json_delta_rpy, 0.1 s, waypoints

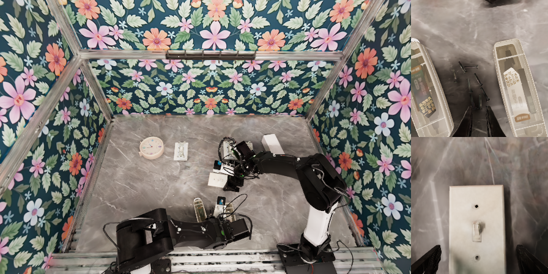R 322 -52 33, 11 47 -88, 96 -28 -2, 88. L 140 13 31, 51 -12 -85, -23 -97 0, 15. Camera -108 106 923, 61 -8 -79, -11 -99 2

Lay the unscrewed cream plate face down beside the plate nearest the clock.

{"right": {"position": {"x": 0.5, "y": 0.7, "z": -10.5}, "rotation": {"roll": 0.4, "pitch": -1.0, "yaw": 0.7}, "grip": 0.95}, "left": {"position": {"x": 0.1, "y": -0.8, "z": 20.2}, "rotation": {"roll": -0.4, "pitch": 0.1, "yaw": 0.5}, "grip": 0.18}}
